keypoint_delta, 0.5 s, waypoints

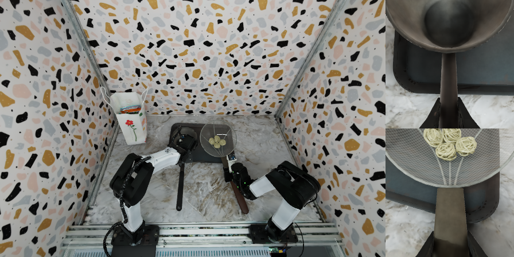R 211 882 451, -20 58 79, 97 1 25, 37. L -39 832 490, 0 87 49, 100 0 1, 18. Camera 901, 1 77 64, 100 -2 0

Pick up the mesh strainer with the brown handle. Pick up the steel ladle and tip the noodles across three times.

R500501499538504507466503489 L499502500479502494516502494
